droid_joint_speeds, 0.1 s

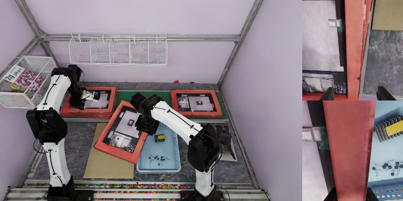R joints 43 109 99 -75 -5 61, 272 -37 147, 2 12 -99, -33 -94 -12, 31. L joints 2 126 127 -86 -1 91, 443 322 154, 8 1 -100, -100 -2 -8, 57. Camera -108 -61 873, 63 0 -78, 0 -100 1

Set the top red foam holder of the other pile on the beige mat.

[-0.52, -0.21, -0.34, 0.11, 0.03, 0.14, 1.00, 0.00, 0.00, 0.00, 0.00, 0.00, 0.00, 0.39]
